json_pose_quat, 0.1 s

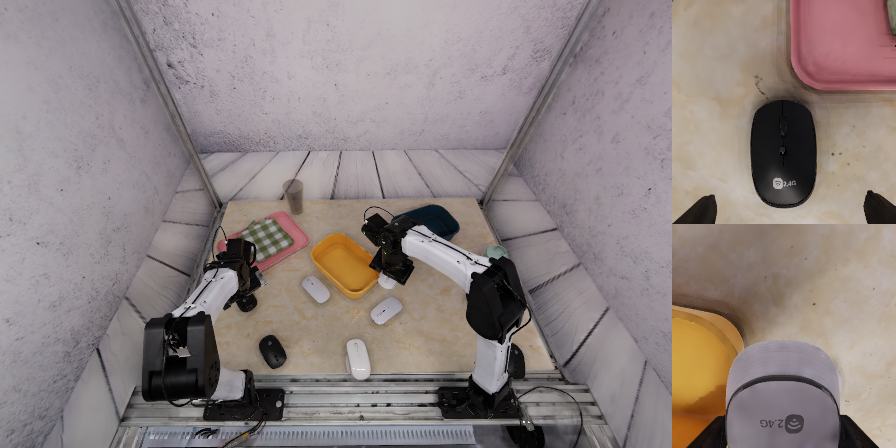R 325 -104 122, 13 -11 -99, -57 -82 1, 61. L 295 358 83, 29 23 -93, 62 -78 0, 85. Camera -124 63 885, 65 0 -76, -1 -100 -1
{"right": {"position": [0.325, -0.104, 0.122], "rotation": [0.031, 0.951, -0.296, 0.080], "gripper": 0.061}, "left": {"position": [0.295, 0.358, 0.083], "rotation": [0.061, -0.928, -0.323, -0.176], "gripper": 0.085}}

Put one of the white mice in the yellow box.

{"right": {"position": [0.345, -0.070, 0.113], "rotation": [0.042, 0.980, -0.177, 0.075], "gripper": 0.056}, "left": {"position": [0.287, 0.358, 0.076], "rotation": [0.056, -0.935, -0.311, -0.159], "gripper": 0.086}}
